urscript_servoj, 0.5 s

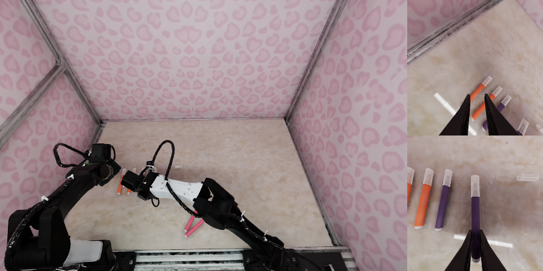R joints 66 139 117 -49 24 54, 286 162 44, 49 10 -87, 13 -99 -3, 14. L joints 2 80 49 -29 -16 -45, 333 359 106, 47 29 -84, 73 -65 19, 27. Camera -114 -58 881, 64 0 -77, -2 -100 -1
servoj([1.1504, 2.4253, 2.0444, -0.8612, 0.4226, 0.9449]) # right
rq_move(216) # right
servoj([0.0271, 1.3927, 0.8638, -0.5148, -0.2800, -0.7868]) # left
rq_move(182) # left

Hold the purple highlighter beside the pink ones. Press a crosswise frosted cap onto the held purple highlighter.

servoj([1.1757, 2.5481, 2.1222, -0.9095, 0.5352, 1.0916]) # right
rq_move(231) # right
servoj([0.0742, 1.4422, 0.9018, -0.5554, -0.3852, -0.6205]) # left
rq_move(185) # left
